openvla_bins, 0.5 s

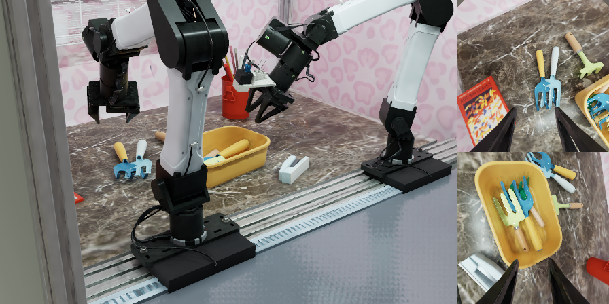R 66 -97 1287, -55 75 37, -40 -63 67, 47. L -259 -78 1197, -19 56 81, 97 -3 25, 58. Camera 562, 1 -92 -40

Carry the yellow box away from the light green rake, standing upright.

121 141 105 125 114 100 93 128 128 128 128 128 128 154
